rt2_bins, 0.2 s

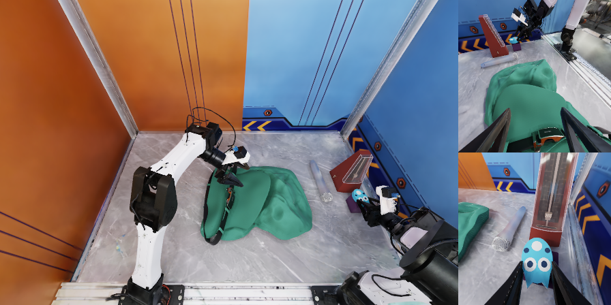R 298 -459 80, 89 20 -41, 22 -98 -1, 41. L 345 11 187, -29 -81 -50, -94 34 1, 75. Camera -60 57 793, 65 1 -76, 0 -100 0

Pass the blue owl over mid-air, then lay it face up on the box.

0 128 126 125 128 128 128 255 128 128 128 128 128 128 47
